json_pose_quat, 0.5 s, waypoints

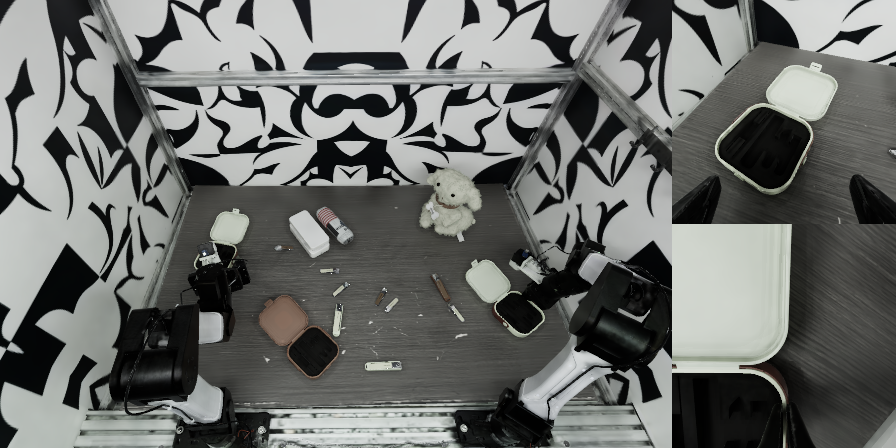R 312 -465 30, 26 17 -95, 57 -82 1, 2. L 381 370 80, 88 25 -40, 30 -95 5, 90. Camera -122 67 885, 63 -1 -78, -1 -100 1
{"right": {"position": [0.312, -0.465, 0.030], "rotation": [0.041, -0.941, -0.298, -0.153], "gripper": 0.002}, "left": {"position": [0.381, 0.370, 0.080], "rotation": [0.063, -0.826, -0.138, -0.543], "gripper": 0.090}}

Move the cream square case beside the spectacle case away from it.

{"right": {"position": [0.314, -0.463, 0.031], "rotation": [0.053, -0.938, -0.301, -0.162], "gripper": 0.000}}
